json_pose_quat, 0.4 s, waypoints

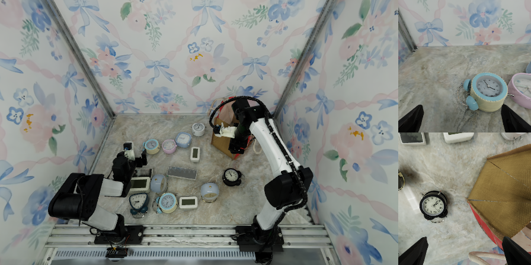R 337 -207 239, 21 8 -97, 95 -27 18, 90. L 376 298 105, 96 3 -27, 2 -100 -4, 92. Camera -120 -42 884, 63 0 -78, 0 -100 0
{"right": {"position": [0.337, -0.207, 0.239], "rotation": [0.030, 0.789, 0.604, 0.108], "gripper": 0.090}, "left": {"position": [0.376, 0.298, 0.105], "rotation": [0.021, -0.797, 0.006, -0.604], "gripper": 0.092}}

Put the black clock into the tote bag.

{"right": {"position": [0.276, -0.195, 0.160], "rotation": [0.007, 0.761, 0.648, 0.021], "gripper": 0.091}}
